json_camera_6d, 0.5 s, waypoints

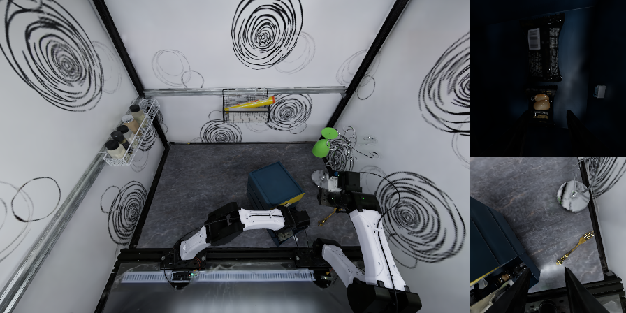R 411 188 747, 8 20 98, 99 13 -11, 51. L 220 360 816, 12 49 86, 41 77 -49, 57. Camera 893, 0 -65 -76
{"right": {"position": [0.411, 0.188, 0.747], "rotation": [0.145, -0.972, 0.185, 0.986, 0.127, -0.106], "gripper": 0.051}, "left": {"position": [0.220, 0.360, 0.816], "rotation": [0.905, -0.412, 0.109, 0.409, 0.767, -0.494], "gripper": 0.057}}

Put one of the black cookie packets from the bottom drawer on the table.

{"right": {"position": [0.411, 0.188, 0.747], "rotation": [0.145, -0.972, 0.184, 0.986, 0.127, -0.106], "gripper": 0.052}, "left": {"position": [0.216, 0.354, 0.821], "rotation": [0.908, -0.407, 0.097, 0.406, 0.803, -0.436], "gripper": 0.058}}
